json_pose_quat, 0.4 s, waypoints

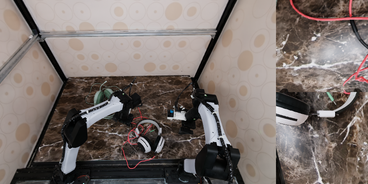R 214 -294 177, 4 30 -95, 99 -17 -1, 93. L 270 32 105, 4 14 -99, -37 -92 -14, 65. Camera -130 -54 880, 64 -1 -77, -2 -100 0
{"right": {"position": [0.214, -0.294, 0.177], "rotation": [0.102, -0.755, -0.638, -0.113], "gripper": 0.093}, "left": {"position": [0.270, 0.032, 0.105], "rotation": [0.073, -0.979, 0.190, -0.006], "gripper": 0.065}}

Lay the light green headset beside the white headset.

{"right": {"rotation": [0.103, -0.755, -0.638, -0.113], "gripper": 0.094}, "left": {"position": [0.326, 0.089, 0.120], "rotation": [0.037, -0.886, 0.461, -0.024], "gripper": 0.079}}
